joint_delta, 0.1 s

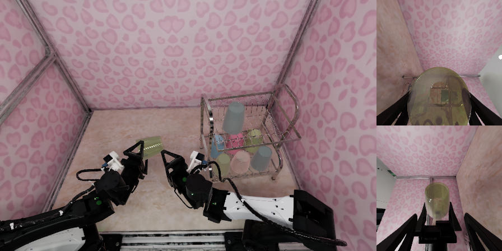R joints 68 68 33 34 31 90, 221 11 266, 79 61 -2, -1 -2 -100, 84. L joints -58 53 27 28 -41 -89, 261 99 271, 96 -29 -1, 1 -1 100, 83. Camera -132 -77 875, 64 1 -76, -1 -100 -2

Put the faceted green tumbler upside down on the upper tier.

R500500500500502500501 L500500499501500500459
